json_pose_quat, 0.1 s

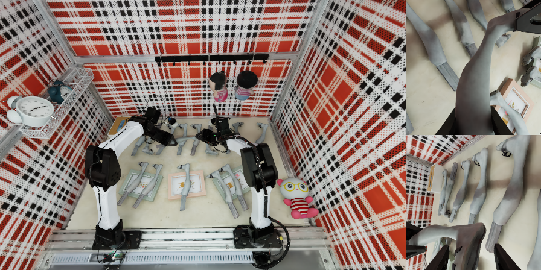R 476 -63 122, 42 74 -53, 14 -63 -76, 54. L 433 85 137, 12 -56 -82, -62 -69 38, 30. Camera -128 -83 876, 64 1 -77, -1 -100 -2
{"right": {"position": [0.476, -0.063, 0.122], "rotation": [0.429, -0.875, 0.032, -0.222], "gripper": 0.054}, "left": {"position": [0.433, 0.085, 0.137], "rotation": [0.259, 0.907, -0.296, 0.153], "gripper": 0.030}}

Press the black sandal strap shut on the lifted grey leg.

{"right": {"position": [0.475, -0.062, 0.123], "rotation": [0.430, -0.875, 0.030, -0.221]}, "left": {"gripper": 0.019}}
